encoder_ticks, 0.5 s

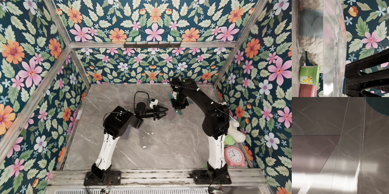R joints 23 122 114 -82 0 16, 379 -151 139, -1 -1 -100, 11 -99 1, 21. L joints -32 130 63 68 52 -92, 373 -76 125, 12 -99 -2, 3 -1 100, 47. Camera -117 62 902, 62 0 -78, -1 -100 -1
2306,3437,3342,1114,2051,2231,21,1684,3532,2759,2823,2639,1007,47

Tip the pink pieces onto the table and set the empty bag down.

2306,3437,3342,1114,2051,2231,15,1682,3532,2758,2817,2634,1011,29
